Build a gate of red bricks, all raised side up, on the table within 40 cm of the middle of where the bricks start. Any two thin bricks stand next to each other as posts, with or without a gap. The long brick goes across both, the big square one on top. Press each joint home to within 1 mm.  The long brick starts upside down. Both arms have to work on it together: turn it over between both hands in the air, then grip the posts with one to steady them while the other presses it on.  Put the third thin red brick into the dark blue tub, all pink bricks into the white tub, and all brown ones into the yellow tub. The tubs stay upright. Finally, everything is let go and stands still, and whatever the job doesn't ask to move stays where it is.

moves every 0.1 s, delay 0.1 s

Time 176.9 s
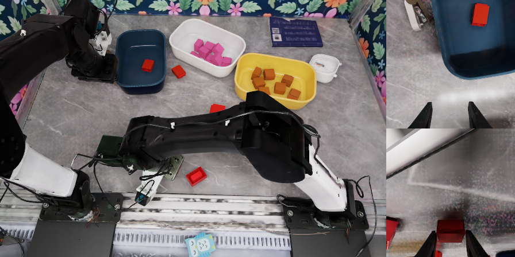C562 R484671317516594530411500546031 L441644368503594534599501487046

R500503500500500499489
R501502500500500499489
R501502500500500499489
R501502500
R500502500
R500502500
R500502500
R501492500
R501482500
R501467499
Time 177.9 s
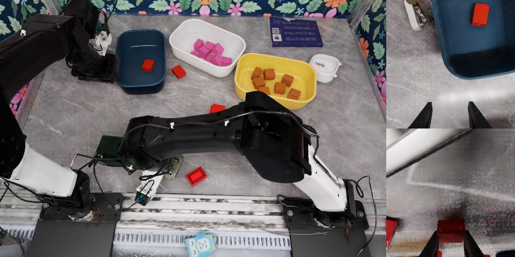C562 R484671317516594530411501546031 L441644368503594534599501487046

R501454499
R502454499
R505458498
R506468498
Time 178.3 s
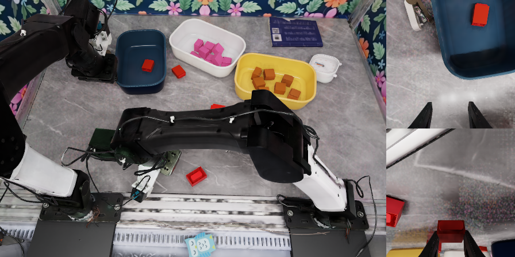C562 R483663317518594530411502546031 L441644368503594534599501487046

R504474498
R502478498
R500479499501500503490
R499480499501500504490
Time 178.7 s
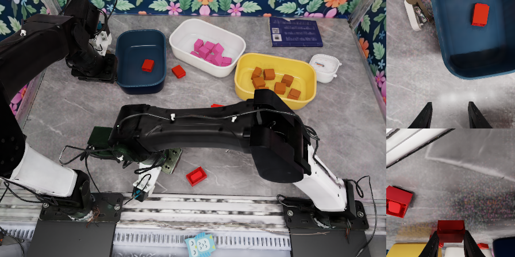C562 R485661317520593530411505546031 L441644368503594534599501487046

R498480499501500504490
R499482499501500504490
R498484499501500504490
R499490500500500503490
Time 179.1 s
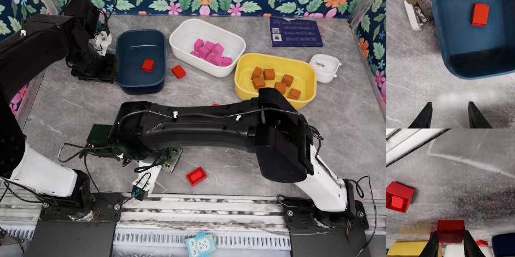C562 R485657317518594530411502546031 L441644368503594534599501487046

R499497500
R500502500
R500503499
R500503499
